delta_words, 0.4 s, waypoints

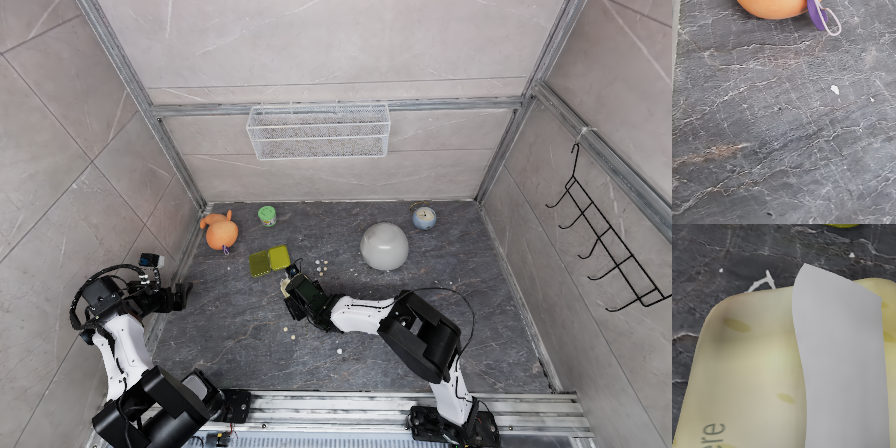R -140 819 410, -42 69 59, 82 1 57, 66. L -475 700 384, 6 63 78, 100 0 -7, 94. Camera 876, -3 76 65, 100 4 0

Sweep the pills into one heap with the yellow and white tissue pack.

R left 12 up 16 near 66 tipaway 2 ccw 12 tipleft 1 close 40 L right 0 tipaway 0
